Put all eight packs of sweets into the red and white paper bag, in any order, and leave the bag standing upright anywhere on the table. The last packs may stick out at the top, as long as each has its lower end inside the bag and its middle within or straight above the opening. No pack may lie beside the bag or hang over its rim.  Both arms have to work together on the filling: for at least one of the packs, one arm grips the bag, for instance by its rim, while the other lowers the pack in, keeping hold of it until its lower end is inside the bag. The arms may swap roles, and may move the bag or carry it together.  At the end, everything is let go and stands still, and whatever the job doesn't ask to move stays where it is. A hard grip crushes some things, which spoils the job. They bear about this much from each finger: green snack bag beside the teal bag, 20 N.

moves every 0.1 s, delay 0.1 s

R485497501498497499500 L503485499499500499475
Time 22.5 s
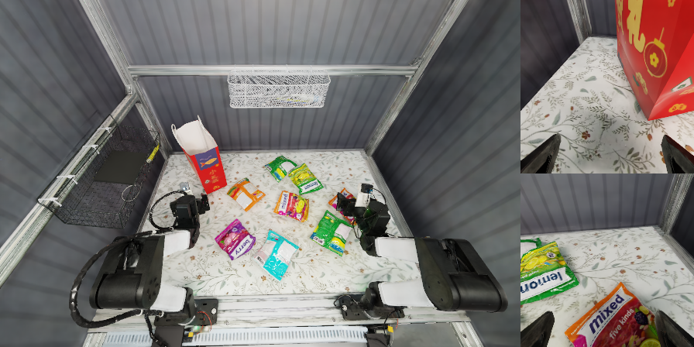C551 R593679362503530595600505495091 L422684361466542584594509534092

R471494502497493498500 L505471499499500499475
R458490504496490498500 L507454500499499498487
R469485506499493498500 L507457503
R471484507498494497500 L506461500
R469487505497494497500 L505469495495498498500
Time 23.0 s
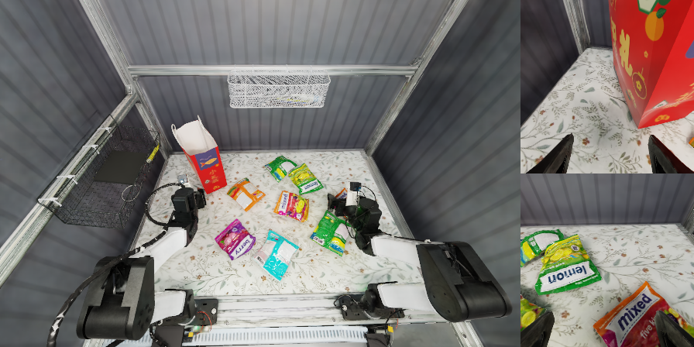C551 R581678362494535593600503505091 L424672362468541585594507532067

R460485506496492496500 L506463495494498498500
R470485505498494497500 L504464497498498498500
R471486505497495497500 L504463496498498499500
R469488504497494497500 L505466494496497499500
R459485505496492497500 L507457495496497498500
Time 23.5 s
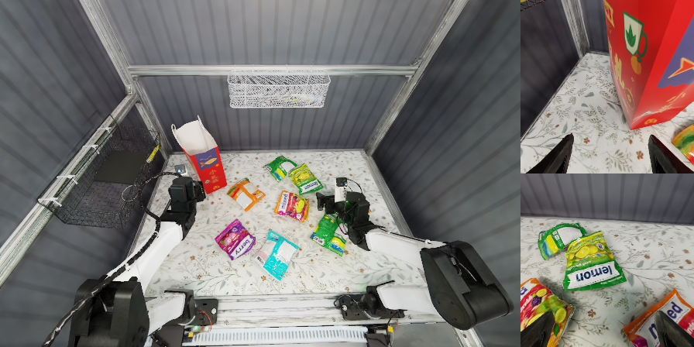C551 R568676363485541590599501516091 L427660361468546583594507532067

R469487505498494498500 L504461495499497498500
R470492505496494497500 L503460494499497498500
R468499504495494496500 L504463493497497499500
R458499504494491496500 L507455496497498498500
R468496504496493497500 L505463497498498499500
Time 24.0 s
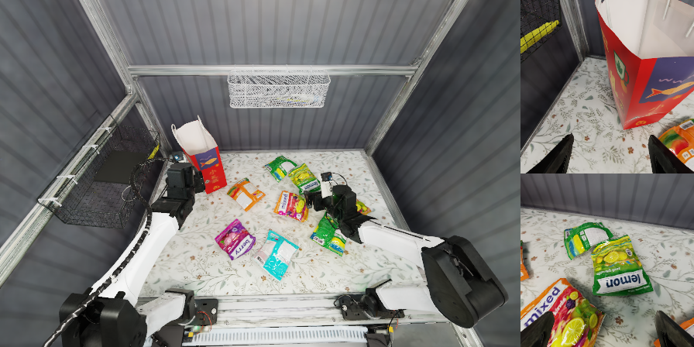C551 R553673364476546586596499527091 L430645361469548582594505532067

R468497504496494497500 L507471502496497499500
R465499505495493497500 L512478507493497499500
R455501505495491496500 L517472513494497498500
R467500503496493497500 L511477508496497498500
R468501503496493497500 L510482511497496499500
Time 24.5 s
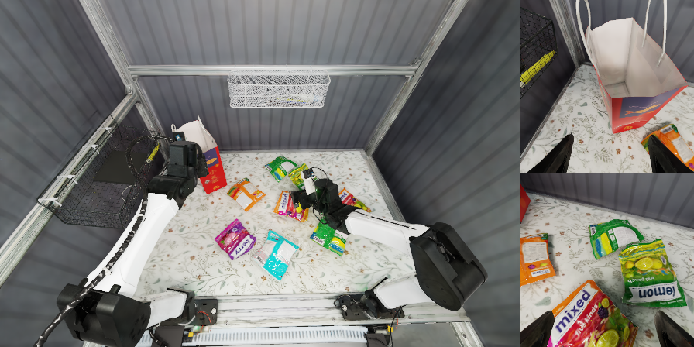C551 R538673365469552579592498538091 L436631366471551581595504532067

R466503503496492497500 L513489517496496499500
R455504505495490497500 L521488528496497499500
R464503502496491498500 L515491521497497499500
R465504501496491498500 L514492520498496499500
R463506501496490498500 L514492521498496499500
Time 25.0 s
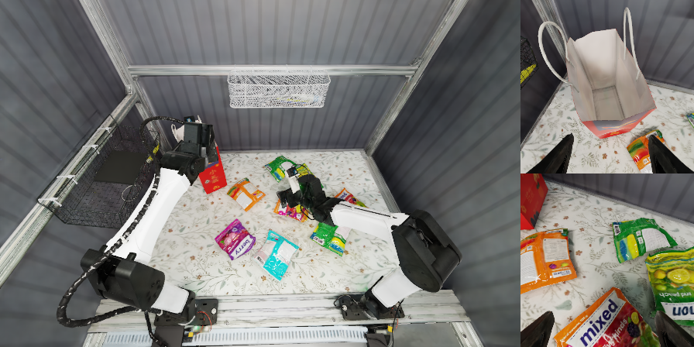C551 R526676367463558573588497547091 L443627376472555578595503532067

R455508503496489497500 L520489530499496499500
R463506501497490498500 L515494523498497499500
R463507500496490497500 L514497522497497499500
R462508501496489497500 L514496522497496499500
R456508502496488497500 L519492528498497499500
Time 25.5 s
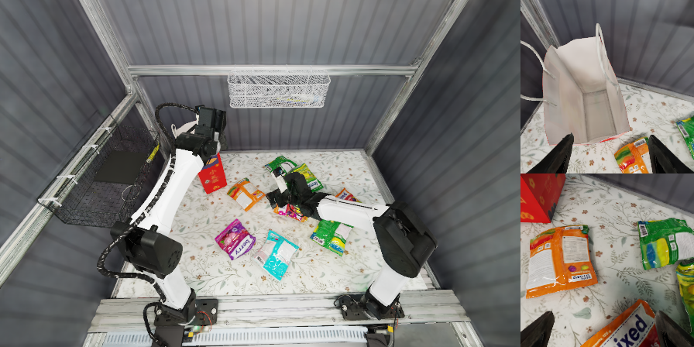C551 R513679368458563566583498555091 L450624387472558577594502533067

R463509499496490497500 L516498521498497500500
R469509497496491497500 L507504507496497501500
R473507498496492498500 L499506497496497502500
R474506499497492498500 L496500495498497502500
R476505498497492498500 L496497497500497501500
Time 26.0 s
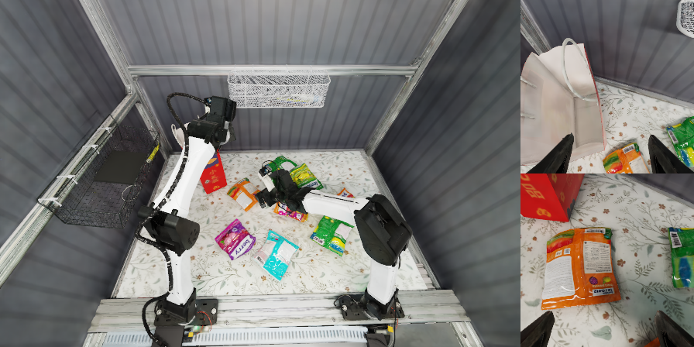C551 R501683369454567558578499563091 L456624394473560575594501533067

R479505497498493498500 L497496498501497501500
R481504497498494499500 L497495499501497501500
R483503498498494499500 L498496499
R483503498499495499500
R484503498499495499500 L501503500
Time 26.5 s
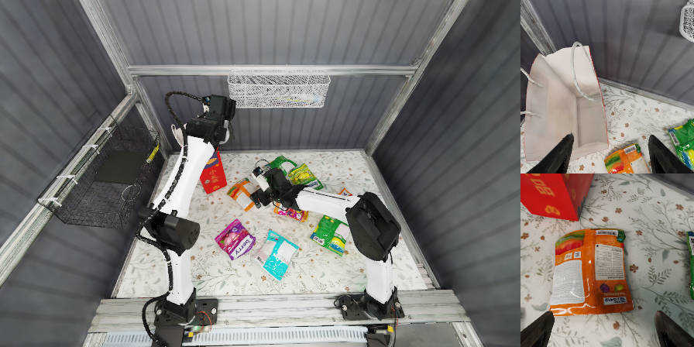C551 R496684369452569554575500567091 L455622394470559575593501536067

R483503497499495499500 L501505501
R486502497499495499500 L501504501
R489501498500496499500
R492500498500496500500
R492500498500497500500
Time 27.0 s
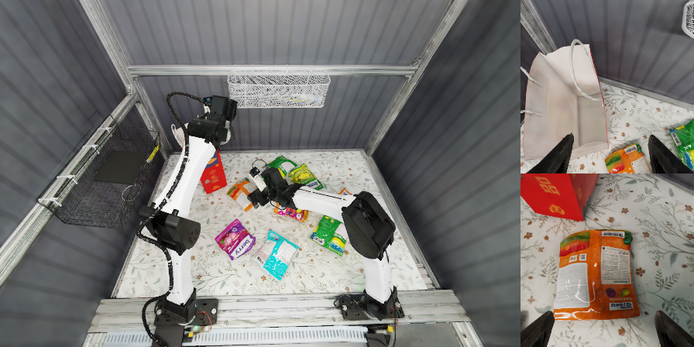C551 R493685369451570552573500568091 L455623394470559575593502536067

R492500498
R492500499
R493500498
R495500498
R498500499
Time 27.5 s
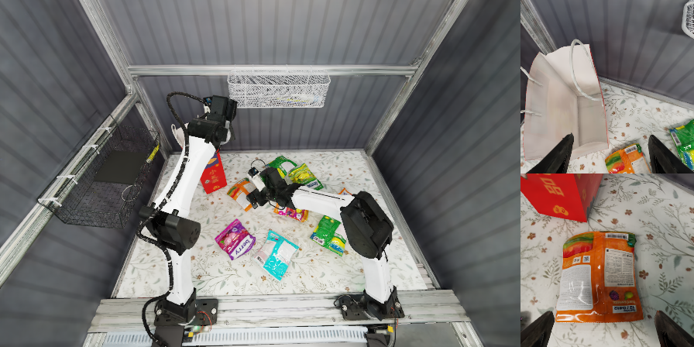C551 R492685369450570551572500570091 L455623394470559575593502536067

hold
hold
hold
hold
hold
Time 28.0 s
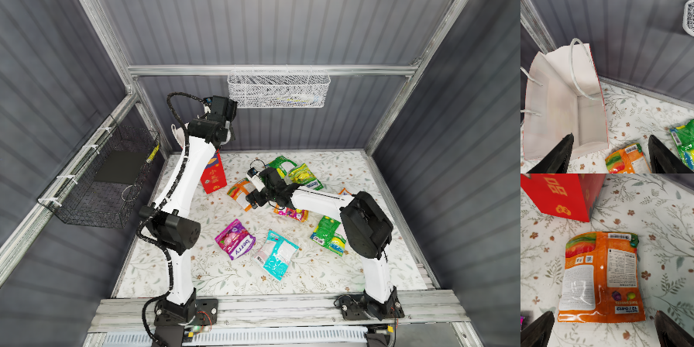C551 R491685369450570551571500570091 L455623394470559574593503536067

hold
hold
R493511506500500500474 L494508510500499500500
R486521512500500500474 L489518520500498499500
R487521511500500500487 L489518520
R486522510 L486525524499497499500
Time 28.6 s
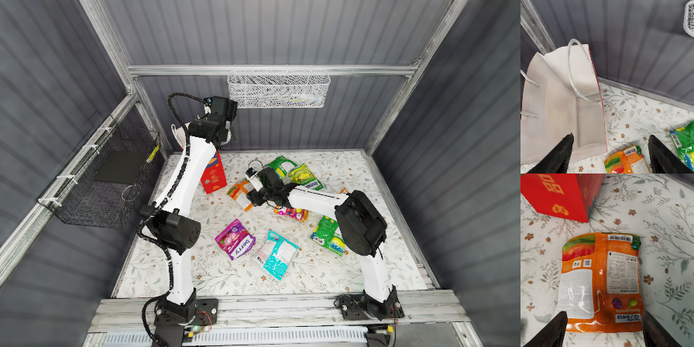C551 R489690371451571550571500570066 L455625396469559575593502537067

R485515510 L486524524499497499500
R482509512503500503500 L488519522
R486509509503500503500 L490517520499499498500
R490509506502501502500 L492513516
R493508505502501502500 L494509514500500498500
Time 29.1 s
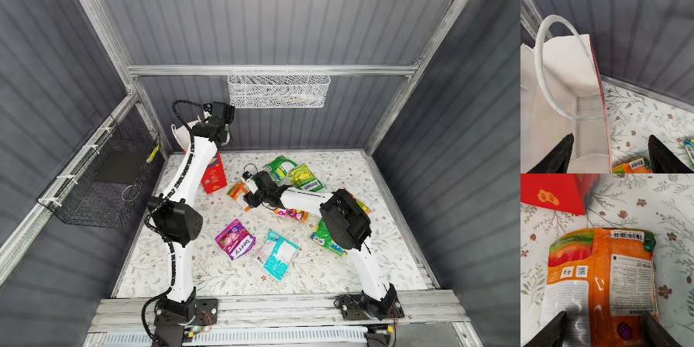C551 R485698374451572549571500571066 L450635403466562571592504540067

R493504505503501502500 L494505511
R494502504503501502500 L495505510500500498500
R496502504502501502500 L495506509
R497504503 L495504508500500498500
R497505503 L495505507
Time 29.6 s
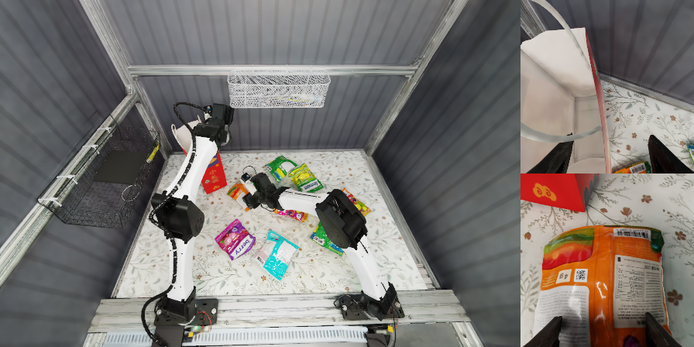C551 R484701374450572549570500571066 L449639405467563570591503540067

R498507503 L495507508499500498500
R499506502 L496505507
R499505502 L496503506
R500505501 L496501503
R500505501 L496499502
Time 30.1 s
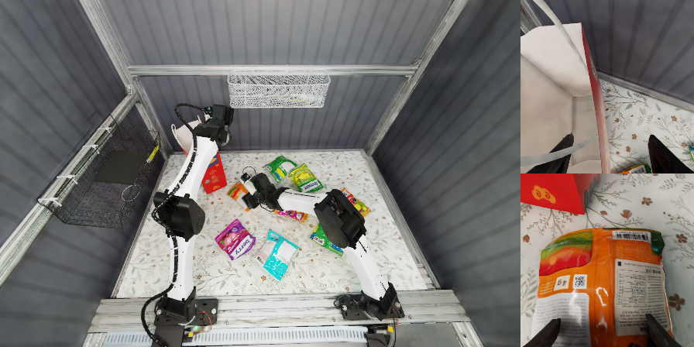C551 R483702375450571550570500571066 L449641407467564569592503540067

R501505500 L495498502
R501505500 L495498502
R501505500 L496499501
R501505499 L497502500
R501505499 L500504499
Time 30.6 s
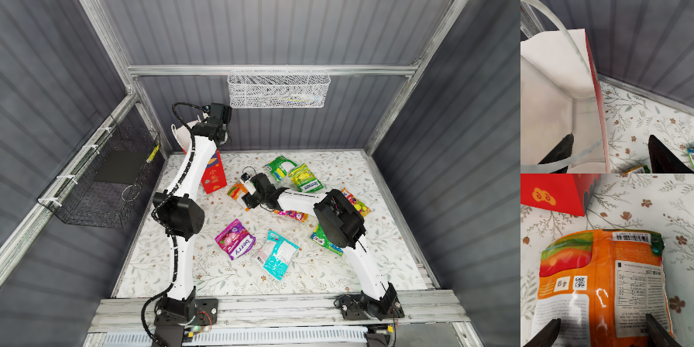C551 R483702375449570550570500571066 L448640407468564570591502541067

R502505498 L501503500
R502505498 L501502500
R502505498
R502505498
R502504498 L500497500
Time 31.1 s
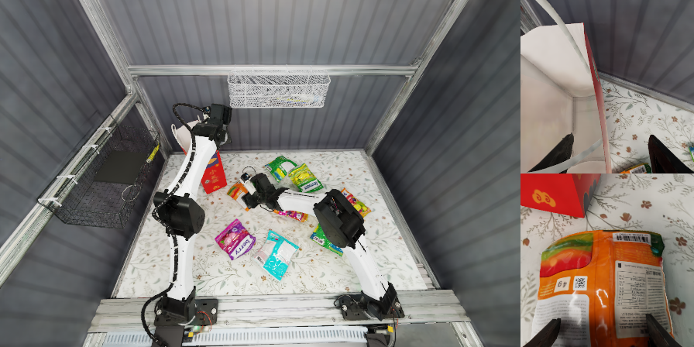C551 R482702376449569551571500571066 L448641407468565569591502540067

R502504498 L500497500
R502504498 L500497500
R502504498 L500498500
R502504498 L500498500
R502504498 L500498500
R502504498 L500498500
R502503498 L500498500
R502503498 L500498500
R501503498 L500498500
R501503498
R502503498 L500498500
R502503498
R501503498499500499495 L500498500500500500495
R501502498499500499495 L500498500500500500495
R501502499499500499492 L500498500500500500492
R500501499500500500492 L500502499499500500492
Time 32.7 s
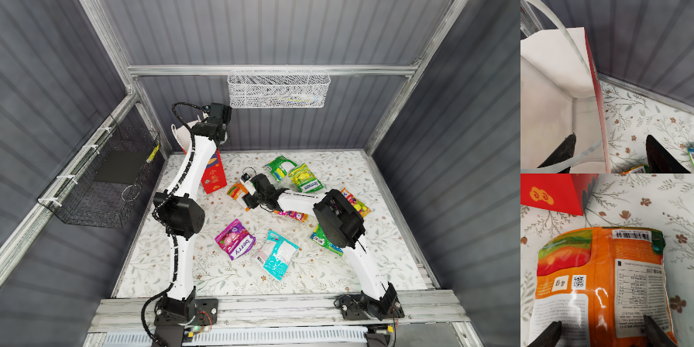C551 R483702375450570551571500570060 L448640407468564570591502540061

R500500500500500500492 L500505499499500500492
R499499500501500500492 L500505499499500500492
R499498501501499501492 L500505499499500500492
R499498502501500501492 L500502499499500500492
R499497502501500501492 L500500500500500500492
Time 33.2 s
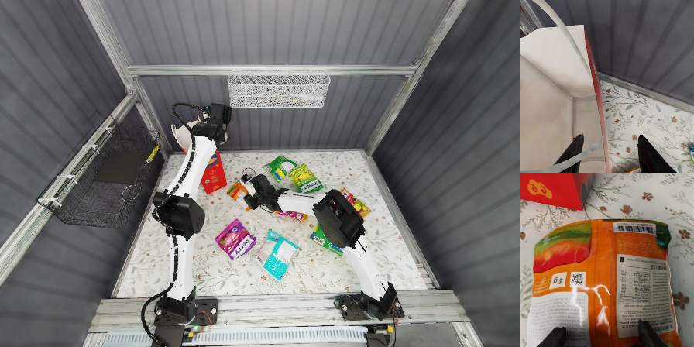C551 R483703375450571550571500570050 L448641407468565569591502540046

R499497502501500501495 L500499500500500500492
R499497501501500501506 L500499500500500500492
R499498501 L500499500500500500492
R499498502 L500499500500500500492
R499497501 L500499500500500500492
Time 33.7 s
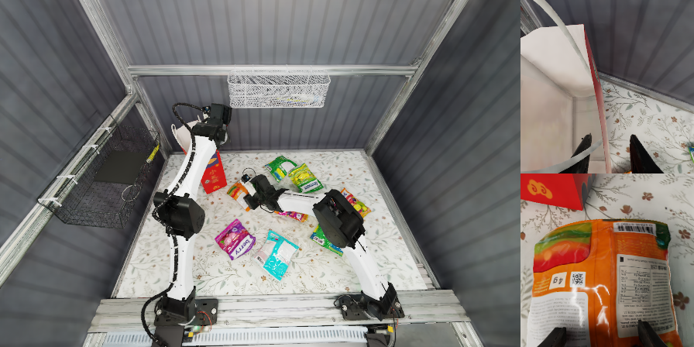C551 R483703375450571550571500570050 L448641407468565569591502540031

R499497501 L500499500500500500492
R499498501 L500499500500500500492
R499498501 L500499500500500500492
R499498501 L500501500500500500492
R499498501 L500502500500500500492
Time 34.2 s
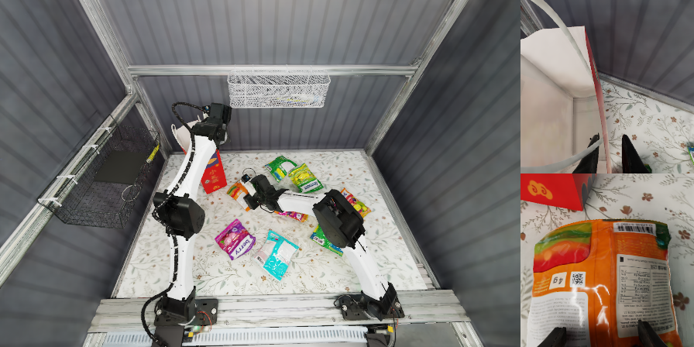C551 R483703375450570550571500570050 L448640407468565569591502540017

R499498501 L500502500500500500494
R499498501 L500502500500500500495
R499498501 L500502500500500500495
R499498501 L500501501500500500495
R499498501
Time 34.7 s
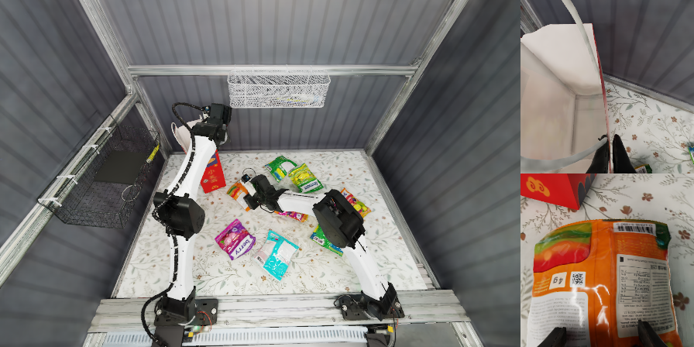C551 R483703375450570551571500570050 L448641407468565569591502541003

R499498501
R499498501
R499498501
R499498501 L500500500500500500506
R500498501
R499498501
hold
R500498501
R500498501
R500498501
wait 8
R500493501 L510497497498506505500
R500487501 L519493494496512510500
R500478501 L526487489495517514500
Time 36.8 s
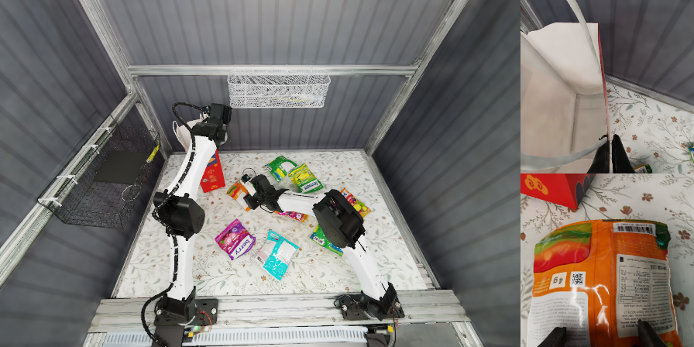C551 R483703375450570551571500570050 L448641407468565569591502540002

R500469500 L533481484495520517500
R500455501 L533476480496520517500
R499440501 L528471477498518516500
R498431502502499502500 L519468476499515514500
R502420501504499504500 L516466473501515515500
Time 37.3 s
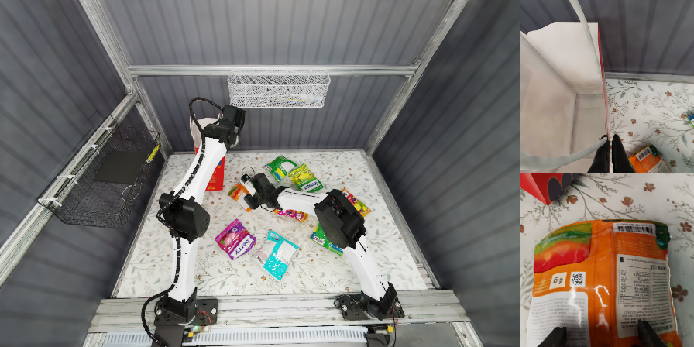C551 R484702373454575547571500570050 L461640403474566571596522515002

R501427503506499506500 L508471479502510512500
R508427499506500505500 L512473477503511513500
R506438500506499505500 L511473485505508510500
R517445493505499504500 L515475479505511512500
R526449488505499504500 L518473475506513513500
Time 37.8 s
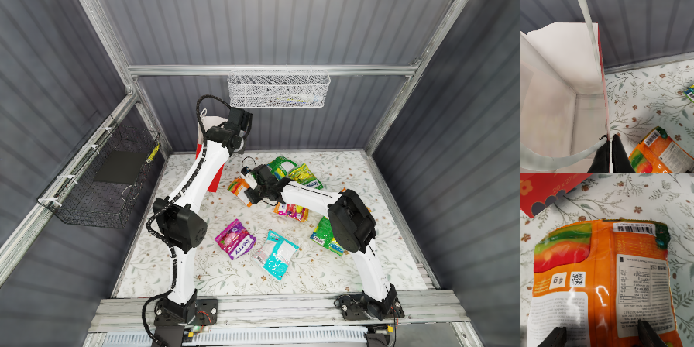C551 R486688372454575547571500570050 L467637396477565572594535499002

R527455488504499504500 L515474476507511512500
R529455489505499505500 L516473475509512512500
R530456488506498505500 L516477474510512513500
R526461488506498505500 L512482477509510512500
R525459489507498506500 L513485475511511512500
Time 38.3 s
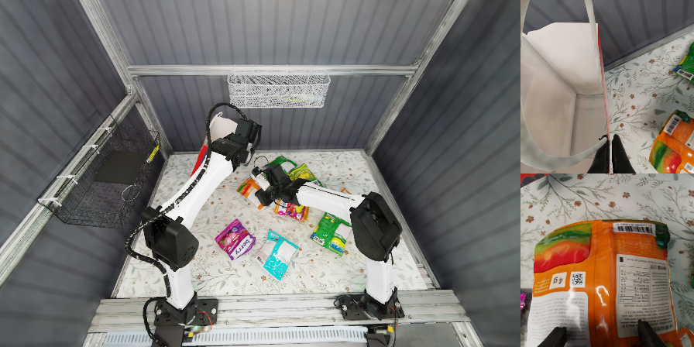C551 R499683365455577545571500570050 L475637384480562576585549482002

R526458488507498506500 L513489474512512512500
R523461488507497506500 L510490475511510511500
R526460488507497506500 L511487477512510509500
R528461487507497506500 L510486479514509508500
R533463483506497505500 L508491475513510509500
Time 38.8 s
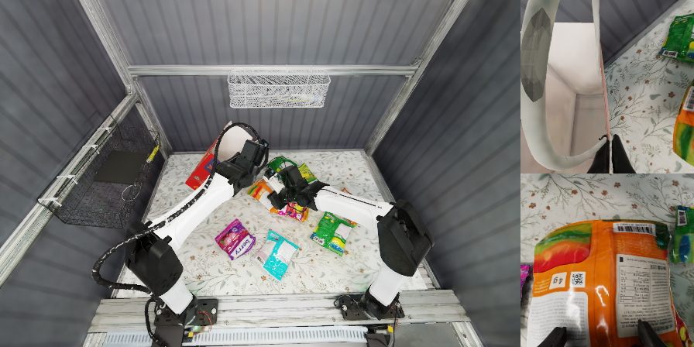C551 R510679360455577545571500570050 L480642374484558580573561471002

R523466488506497505500 L506487483512507506500
R522467488506497504500 L506488481513507507500
R523471485505497504500 L506492477514508508500
R526474483504497503500 L505497473512509509500
R529473483504497503500 L505498472513510509500
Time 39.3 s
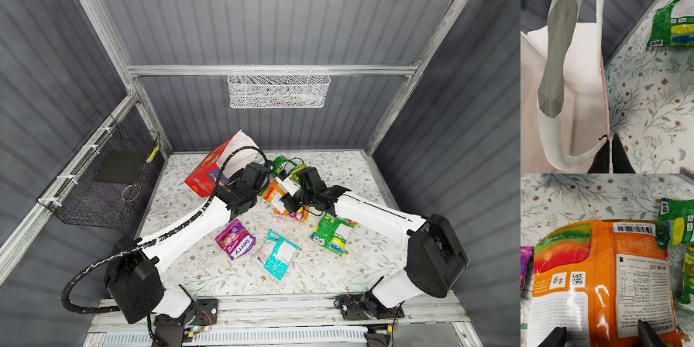C551 R521673354454576546571500570050 L483648363488551585560572466002

R529471483504497503500 L504497473515509509500
R527474482504497503500 L503498474515508508500
R526475479504496503500 L503500475515508508500
R525475476503496502500 L502501476516508507500
R523476475503496502500 L500503476516508507500
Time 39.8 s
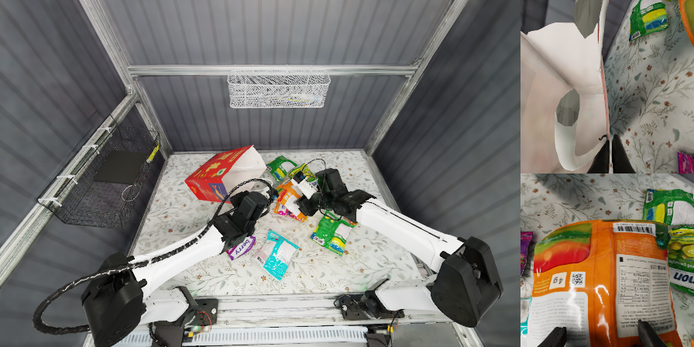C551 R535668347454575547572500570050 L485658349495542591540584463002

R512473473503496502500 L500506476517508507500
R502473469502496502500 L500506478518507507500
R496473469502496502500 L500506479518507506500
R483474470502497501500 L500505483518505505500
R473473473 L501506486519504504500
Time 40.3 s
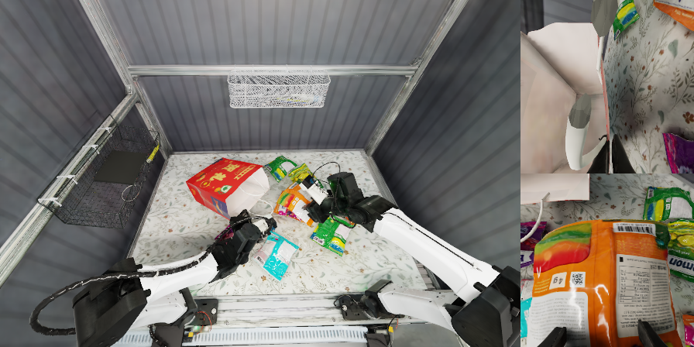C551 R539662338453576546570500572050 L484671337503532595520593469002

R466471477 L501509488519504505500
R476470488503503503500 L501501492515502502500
R477470494503505504500 L502485498513500496500
R478474495503505503500 L504471503512499490500
R474476492503504503500 L502476502509499491500
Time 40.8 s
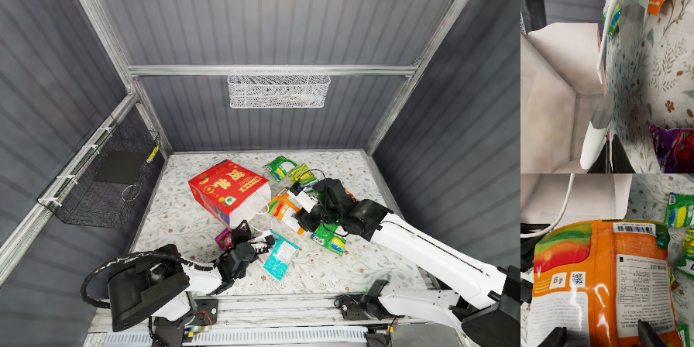C551 R529658329452577543567500575050 L483681332506522597505597477002

R481477495503503503500 L501485501506499495500
R486477498503504504500 L500490500504499496500
R488477500503504504500 L499492499503499497500
R486477498503503504500 L500495499
R486477498504502504500 L500497499
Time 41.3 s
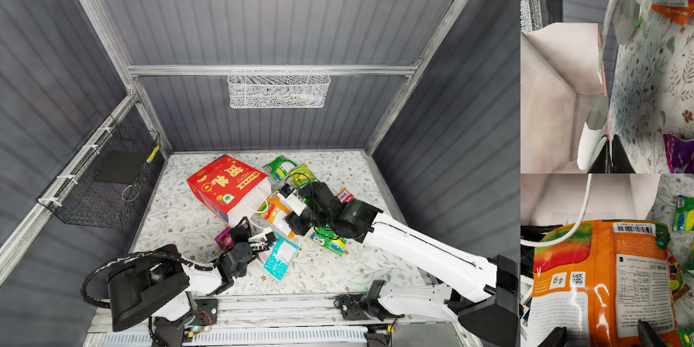C551 R520656325454578542567500574050 L484675333506515599512598484002

R488478499504502504500
R490479500504502504500
R490479500504502504500
R490478500504502504500
R490478500503502504500
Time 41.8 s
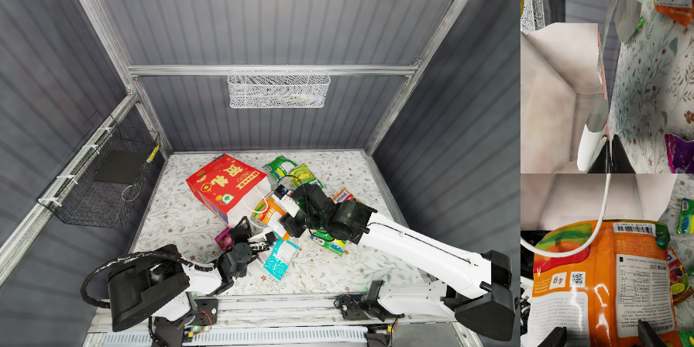C551 R517655324454578543567499574050 L484675333506514599513598485002

R493479501503502504500
R495480502503502504500
R498482502504502504500
R497482502504502504500
R497481502504501505500
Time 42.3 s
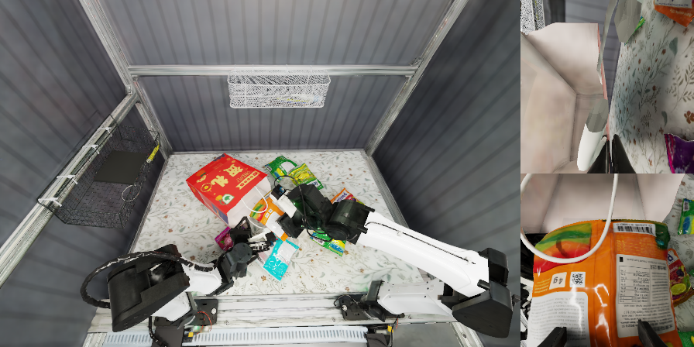C551 R515654323455578543568499573050 L484675333506514599513598485002

R497481502504501505500
R497483502503501505500
R498485502503501504500
R499488501503500503500
R500491500502500502500
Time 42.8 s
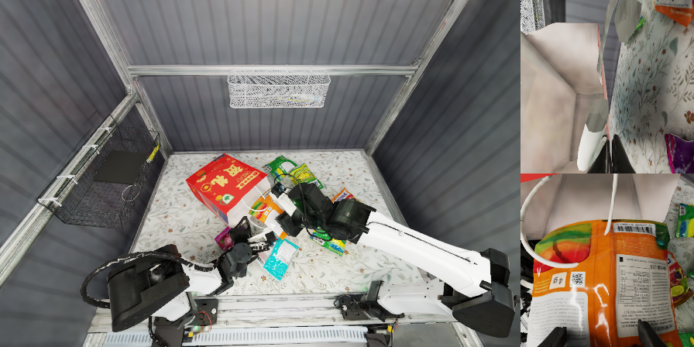C551 R514651323454577544569499573050 L484675333506514599513598485002

R500493500
R499496500
hold
hold
hold
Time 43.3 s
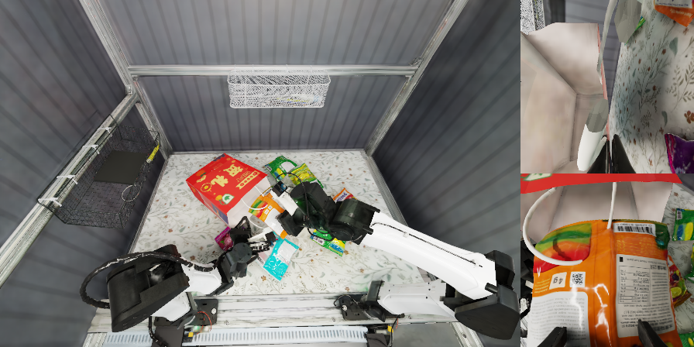C551 R514649323453575546569499573050 L484675333506514599513598485002

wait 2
R490510507
R480520513501500500500
R480521513
R476524520
R476523526
R477519527
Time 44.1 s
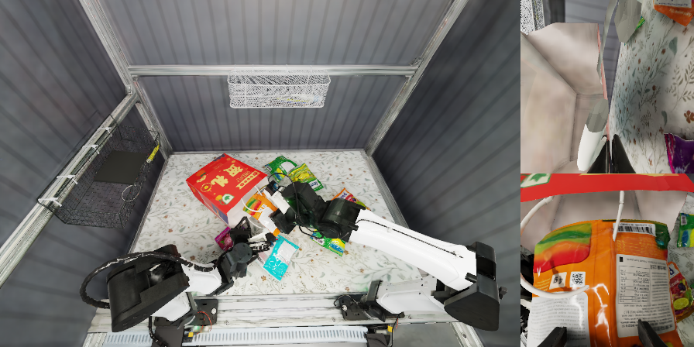C551 R508653327452575546569499573050 L484675333506514599513598485002

R475516532
R475514534
R478511532
R479516528
R482519523
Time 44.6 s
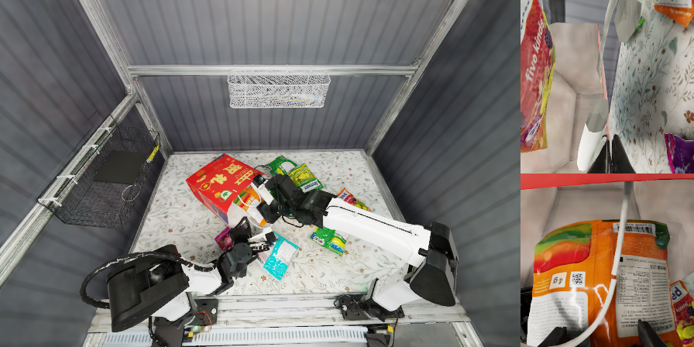C551 R499658338453575547570498572050 L484675333506514599513598485002

R483519521
R488516516
R491515514
R492514513
R492514513
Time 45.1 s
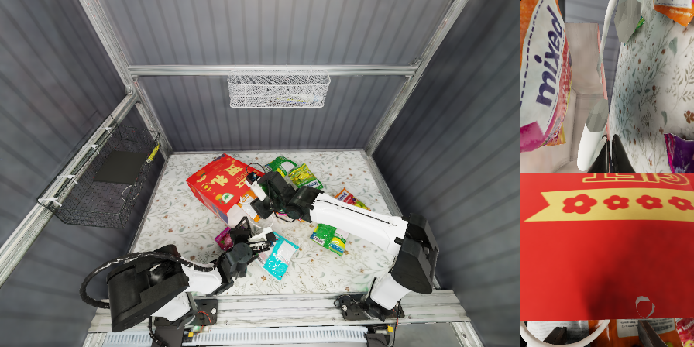C551 R494662343453574547569498572050 L484675333506514599513598485002

R492516512
R493516511
R494515511
R494515511
R495514511
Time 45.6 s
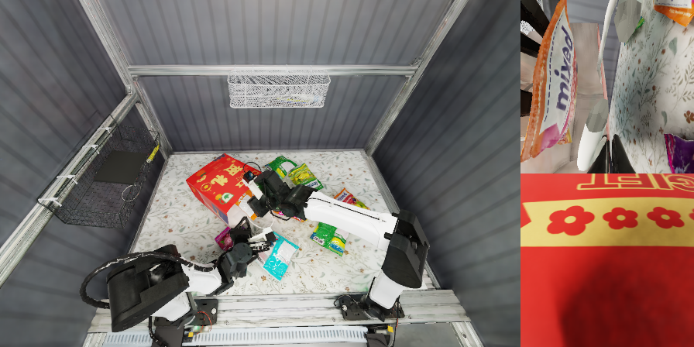C551 R491663345453574548569498572050 L484675333506514599513598485002

R496513509
R498512507
R499511506
R499511505
R500511505
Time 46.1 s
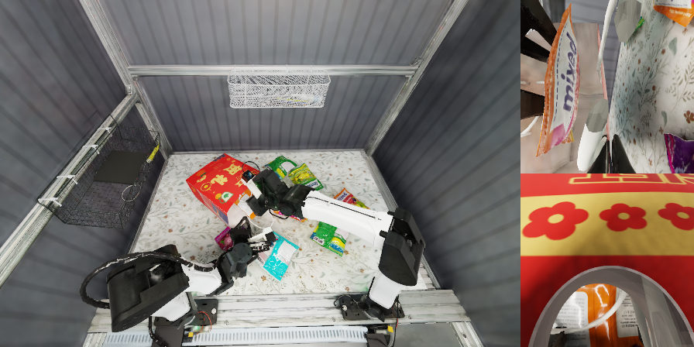C551 R490664347452574548569498572050 L484675333506514599513598485002

R500511505
R500510504
R500507503
R499503501
hold
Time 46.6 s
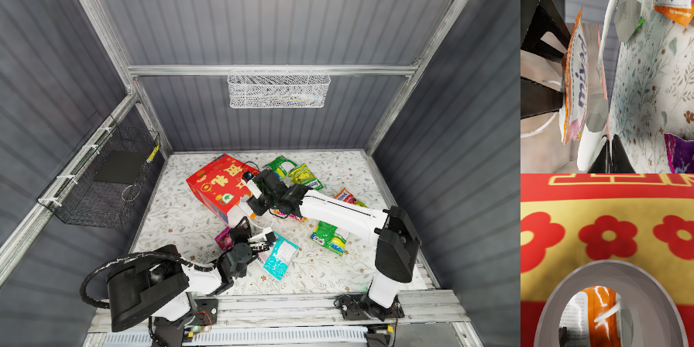C551 R490667348453575546569498573050 L484675333506514599513598485002

hold
hold
hold
hold
hold
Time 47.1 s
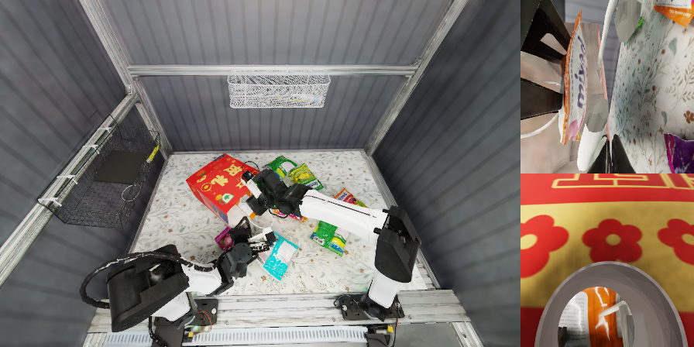C551 R490667348452575546568498573050 L484675333506514599513598485002

hold
hold
hold
hold
hold
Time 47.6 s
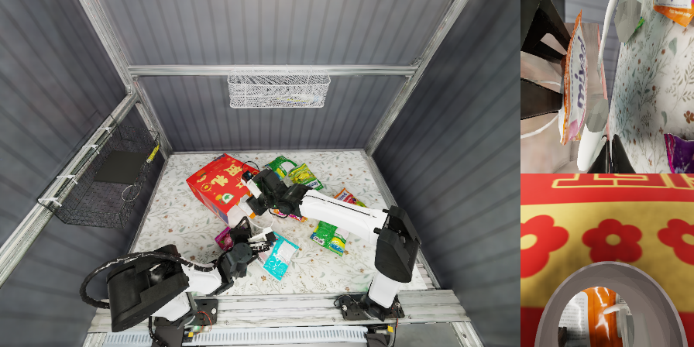C551 R490667348452575546568498573050 L484675333506514599513598485002

hold
hold
hold
hold
hold
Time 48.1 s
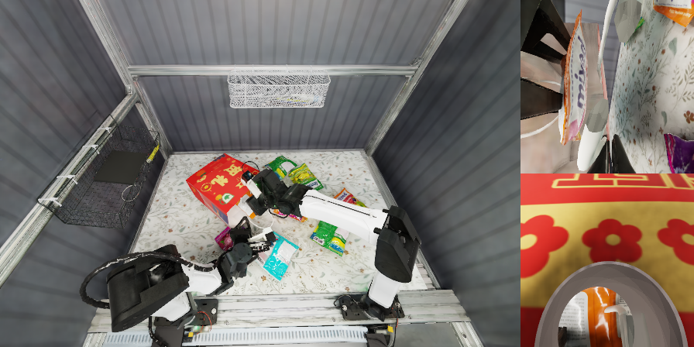C551 R490667348452575546568498573050 L484675333506514599513598485002

hold
hold
hold
hold
hold
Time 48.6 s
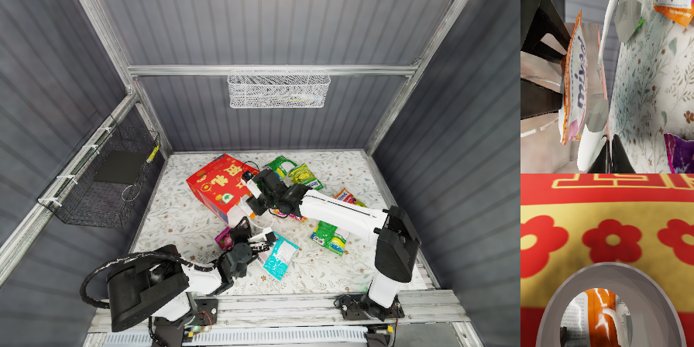C551 R490667348452575546568498573050 L484675333506514599513598485002

hold
hold
R500500499500499500514
R500500499500499500514
R501500499500500500509
